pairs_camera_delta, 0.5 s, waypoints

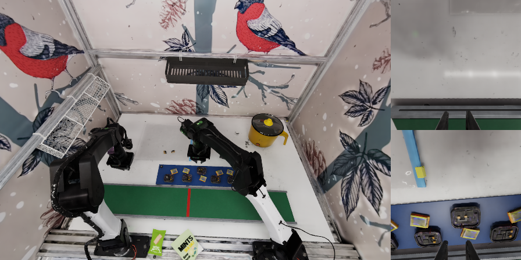R 18 152 832, 0 66 75, 99 9 -8, 16. L -329 181 805, -1 66 75, 100 4 -2, 20. Camera 809, 1 -66 -75

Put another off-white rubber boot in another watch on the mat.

R: position x=+160 y=-34 z=+51 rotation rx=+0.2 ry=+1.2 rz=+2.6 grip=+1 | L: position x=+0 y=+0 z=+0 grip=+1
